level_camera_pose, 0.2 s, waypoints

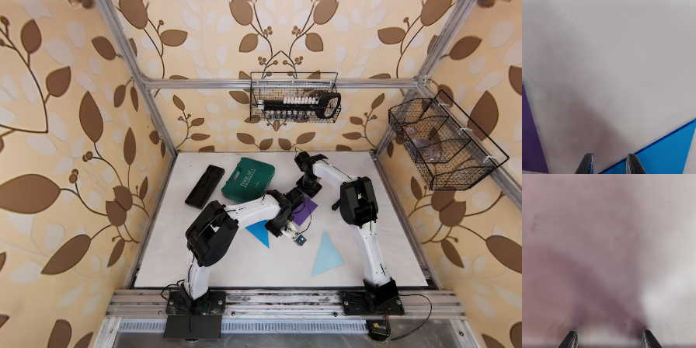R 211 869 575, 6 100 6, 73 0 -69, 46. L 67 821 375, 8 99 9, -68 13 -72, 22. Camera 883, -1 78 63, 100 1 0
R553717394506600506573500431046 L517705344508599509432513428022

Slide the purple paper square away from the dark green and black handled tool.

R550716388505600501573497431046 L517705344508599509432512428022
